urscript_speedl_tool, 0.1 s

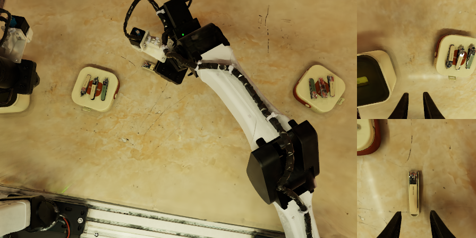R -34 711 268, -36 92 16, 41 0 91, 39. L -332 628 204, 3 98 18, 99 0 -16, 19. Camera 767, 0 98 18, 100 0 0

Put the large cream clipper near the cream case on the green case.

speedl(in_tool([0.006, -0.002, 0.056, 0.00, 0.00, 0.00]), a=5) # right
rq_move(143) # right
speedl(in_tool([0.000, 0.000, 0.000, 0.00, 0.00, 0.00]), a=5) # left
rq_move(199) # left
